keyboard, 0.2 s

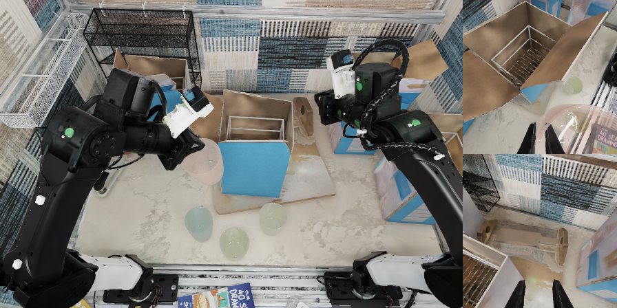R 215 494 502, -25 48 84, 96 -1 29, 26. L -81 473 349, 60 70 39, 54 0 -84, 11. Camera 861, -2 83 56, 100 2 0

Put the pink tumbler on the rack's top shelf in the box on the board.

R> x1 L> a10 r14 w18 q3 l1 x11
